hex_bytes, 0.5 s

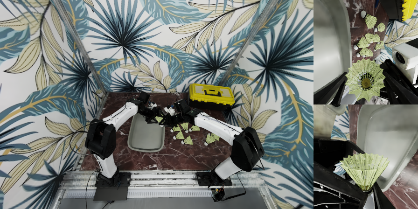R 44 633 335, -78 62 1, 62 78 9, 27. L 34 630 371, 78 62 -8, 63 -77 8, 79. Camera 798, 1 78 62, 100 -2 0

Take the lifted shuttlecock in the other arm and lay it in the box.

7FB8068097FC7F7805DED7FD7F482980680C80B7DF
